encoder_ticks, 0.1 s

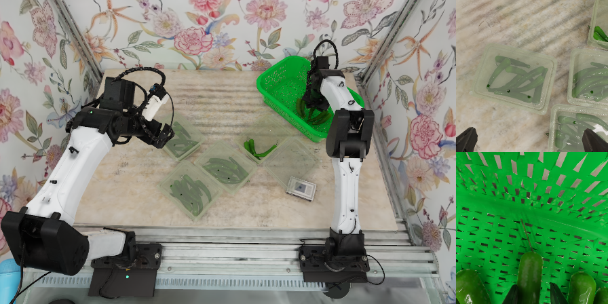R joints 0 149 132 -54 13 31, 576 -337 29, 32 -22 -92, -55 -84 1, 27. L joints -9 74 69 -51 15 19, 318 211 230, 51 -33 -80, -55 -84 -1, 90. Camera -148 13 885, 51 0 -86, 1 -100 1
2049,3739,3551,1433,2195,2401,27,1943,2887,2837,1469,2213,2270,90

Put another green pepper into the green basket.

2051,3698,3543,1434,2197,2403,29,1943,2887,2837,1469,2213,2270,90
